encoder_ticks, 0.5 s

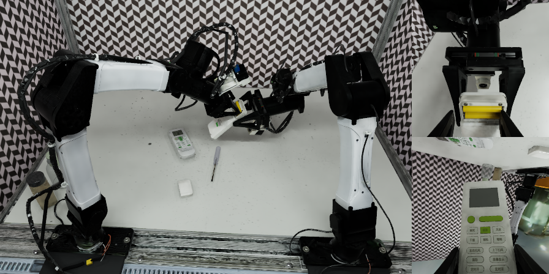R joints 14 115 78 -38 -80 91, 334 -43 161, -22 96 -18, -94 -25 -21, 55. L joints -40 94 72 -16 18 32, 330 -37 199, 36 -71 -61, -93 -27 -24, 47. Camera -393 4 707, 75 4 -66, 5 -100 0
2209,3359,2933,1611,1141,3084,55,1596,3122,2865,1862,2250,2412,47

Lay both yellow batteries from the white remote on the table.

2210,3357,2933,1614,1138,3085,13,1597,3125,2868,1848,2251,2413,47
